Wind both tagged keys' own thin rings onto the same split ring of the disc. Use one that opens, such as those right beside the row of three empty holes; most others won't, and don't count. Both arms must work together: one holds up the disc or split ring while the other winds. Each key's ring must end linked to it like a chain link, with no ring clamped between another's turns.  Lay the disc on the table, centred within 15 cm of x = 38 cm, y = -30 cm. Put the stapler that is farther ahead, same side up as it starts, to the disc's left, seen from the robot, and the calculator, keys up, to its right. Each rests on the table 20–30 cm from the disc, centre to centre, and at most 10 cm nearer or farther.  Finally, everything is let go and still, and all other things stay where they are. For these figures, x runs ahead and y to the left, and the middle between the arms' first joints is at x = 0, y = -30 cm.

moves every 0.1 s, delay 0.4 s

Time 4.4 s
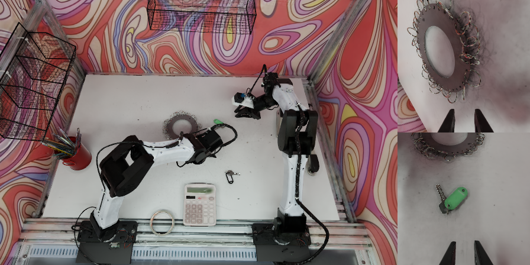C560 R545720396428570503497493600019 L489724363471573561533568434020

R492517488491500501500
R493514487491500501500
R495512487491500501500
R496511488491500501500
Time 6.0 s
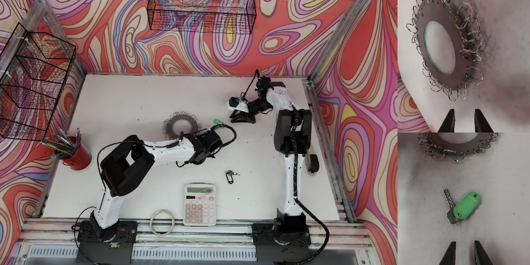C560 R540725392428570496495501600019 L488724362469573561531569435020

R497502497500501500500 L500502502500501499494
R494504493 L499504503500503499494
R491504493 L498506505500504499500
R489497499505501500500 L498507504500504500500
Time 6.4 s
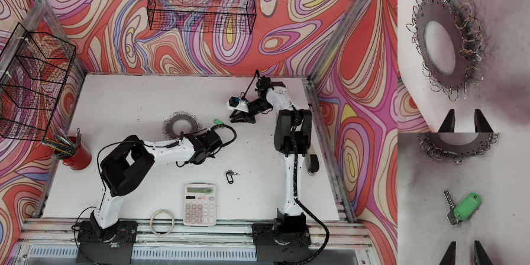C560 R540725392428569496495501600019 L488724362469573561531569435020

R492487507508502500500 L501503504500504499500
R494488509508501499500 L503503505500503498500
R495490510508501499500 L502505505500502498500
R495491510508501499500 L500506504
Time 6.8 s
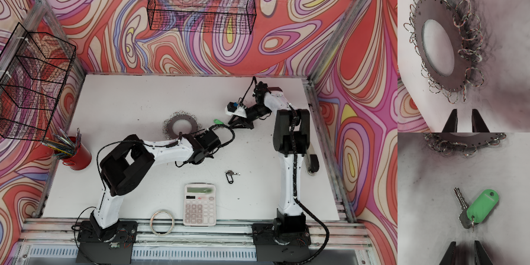C560 R538731387427568491496508600019 L486725363469572561530569434014

R495493508507501499500 L500508504
R494495508507500498500 L500510504
R494496507506500498500 L500511504
R496496507506500497500 L501509502
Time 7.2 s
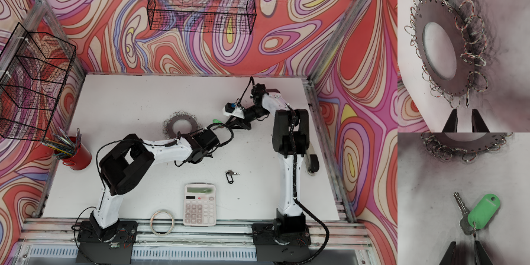C560 R536731387427568493497507600019 L486726365470572563529569434014

R499496506505500497500 L502507500
R501496506505500497500 L503506498499502498500
R502496506505500497500 L503506498
R502496506505500497500 L502505498
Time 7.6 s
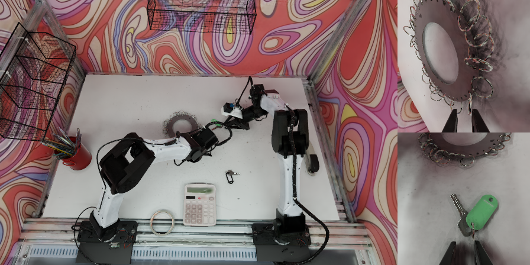C560 R534731388426567494497505600019 L485727367470572563529570435014

R502496506505500497500 L503503499
R502496506505500497500 L503501500
R502496505504500497500
R502496504503500498500
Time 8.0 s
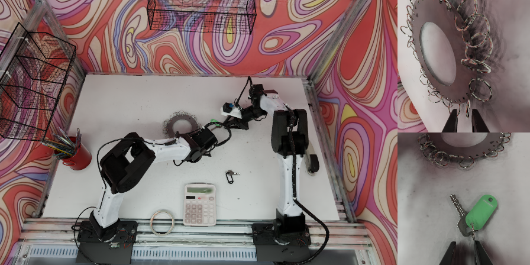C560 R534731388426567494497505600019 L485728367470572563529569434014

R502496503
R501496502
R500496501
R500496501
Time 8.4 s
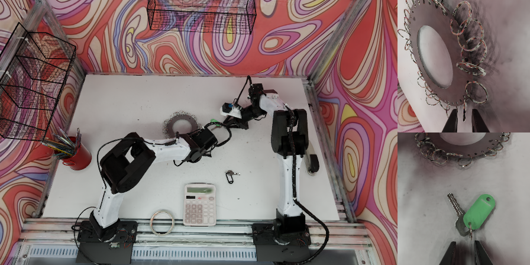C560 R534731389427569496497503600019 L486729367472573563529569433014

R500496501
R500496501
R500497501
R500497501
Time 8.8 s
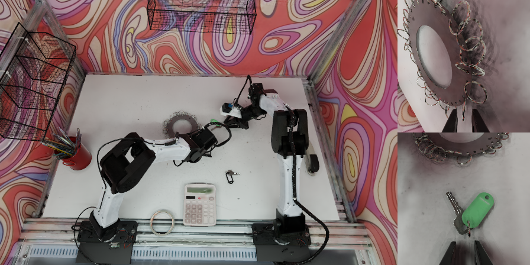C560 R534731389428570497497502600019 L486729367472573562529568433014

R499497500
R499497500
R499497500
R499498500
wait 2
R496499501500498501500
R494499501500497501500
R494500501500497501500
R492506498498496500500
R490511495497495500500
R490514495497495500500
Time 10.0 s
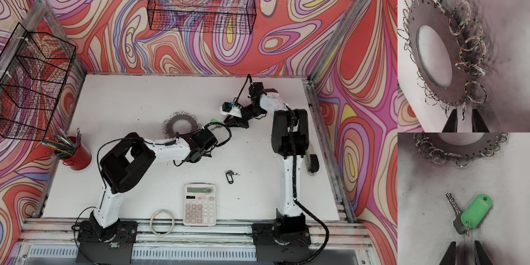C560 R534728390428569498497500600019 L486729367472573562529568433014

R493520493495496499500
R496525492494497499500
R498525492494498499500
R498524493494498499500
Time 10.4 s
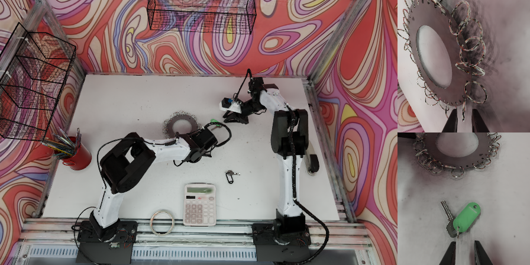C560 R532724392428569499494495600019 L486729367472573562529568433014

R498523493495498499500
R498523494495498499500
R498520493495499499500
R499513495497499499500
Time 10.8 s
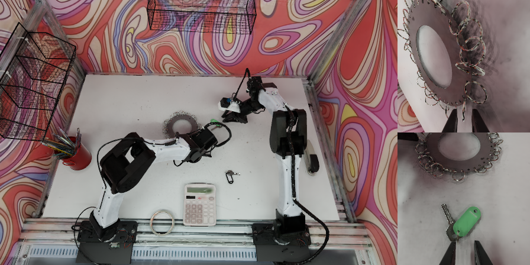C560 R531724392428569497492497600019 L486729367472573562529568433014

R499504498
hold
hold
hold
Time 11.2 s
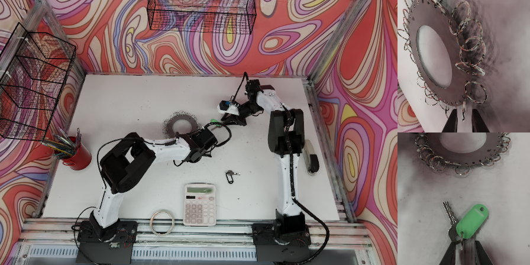C560 R531729391428569493491501600019 L486729367472573562529568433014

R501500499 L500499499
R501499498 L501498499
R501499498
R501499498 L501498500
R501499498 L501498500
R501499498 L502498500
R501498499 L502498500
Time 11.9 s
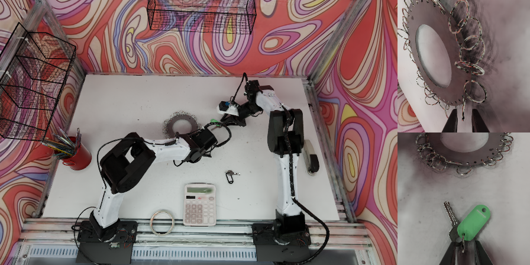C560 R531730390428569493491501600019 L485729367471573562529568433014

R501498499 L501498501
R500498500 L500498501
R500497500 L501498501
R500497500 L501498501
R500497500 L501498501
R500497501 L501498501
R500496502 L501498501
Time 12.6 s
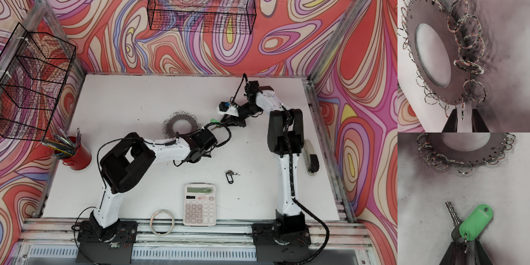C560 R531730390428569492491502600019 L485729367471573562529568433014

R500496502 L501498501
R500496502501500500495 L501498501
R500496502501500500495 L501498501
R500496502501500500493
R500496502501500500494 L501498501
R500496502501500500495
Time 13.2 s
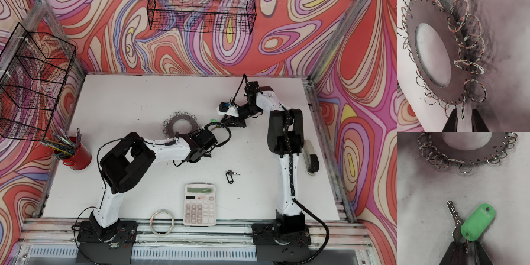C560 R531731389428569492491503600017 L485729367471573562529568433014

R500496502501500500495
R500496502
R500497502
R500498502
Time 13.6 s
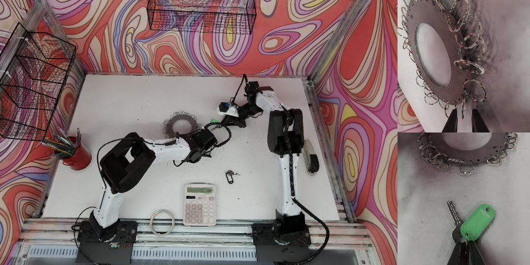C560 R531731389428569491491503600006 L485729367471573562529568433014

hold
R500500500500500500506
hold
hold
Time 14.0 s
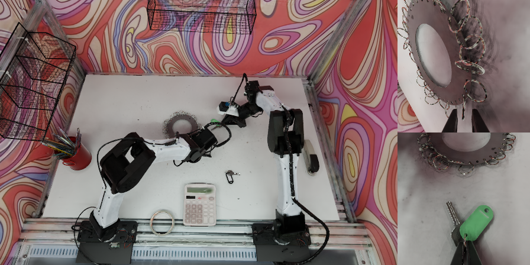C560 R531730390428569492491502600003 L486729367471573562529568433014

hold
L500500500500500500485
L500500500500500500485
hold
hold
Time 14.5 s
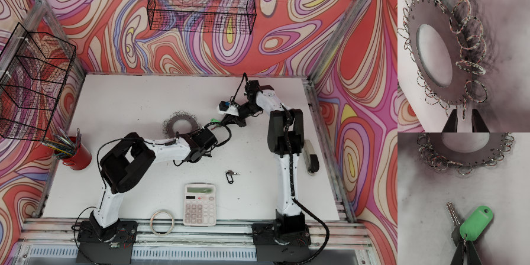C560 R531729390428569492491502600003 L486729367471573562529568433014

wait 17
R500500500500500500514
R500500500500500500507
hold
hold
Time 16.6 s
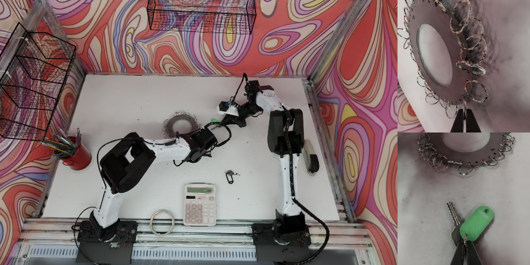C560 R531730390428569492491502600003 L486729367471573562529569433002

hold
hold
hold
hold
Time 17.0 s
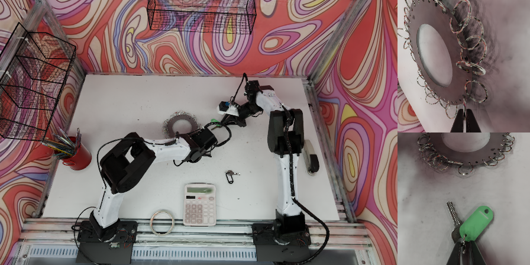C560 R531730390428569492491502600008 L486729367471573562529569433002

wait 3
R501500500
R502500499
R502500499
hold
R502499501
R502499502
R501499501
hold
hold
